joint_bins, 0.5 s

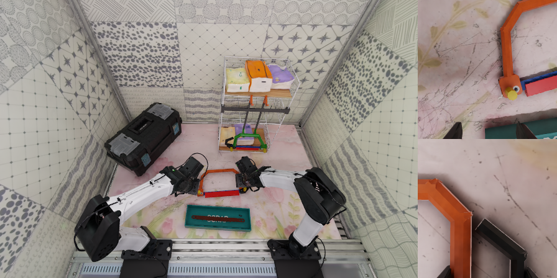R joints 34 100 50 -18 12 27, 312 -133 17, 40 3 -92, 7 -100 0, 61. L joints -41 77 52 -45 -10 -28, 235 139 112, 34 -10 -93, -20 -98 3, 50. Camera -119 62 894, 63 -1 -78, 0 -100 1

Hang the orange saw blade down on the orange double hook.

128 107 141 99 133 126 56 144 116 126 117 129 130 138
